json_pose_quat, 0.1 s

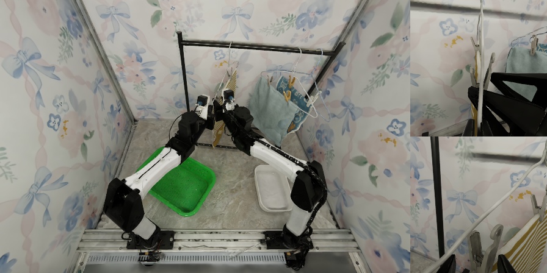R 491 8 403, 93 36 11, 36 -93 7, 38. L 442 47 398, 90 -43 2, -43 -90 1, 4. Camera -119 76 893, 63 -1 -78, 0 -100 1
{"right": {"position": [0.491, 0.008, 0.403], "rotation": [0.114, -0.650, -0.145, -0.737], "gripper": 0.038}, "left": {"position": [0.442, 0.047, 0.398], "rotation": [0.161, 0.683, -0.153, 0.696], "gripper": 0.004}}

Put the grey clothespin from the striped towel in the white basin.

{"right": {"position": [0.501, 0.008, 0.411], "rotation": [0.113, -0.645, -0.140, -0.743], "gripper": 0.037}, "left": {"position": [0.441, 0.047, 0.398], "rotation": [0.161, 0.683, -0.151, 0.696], "gripper": 0.000}}
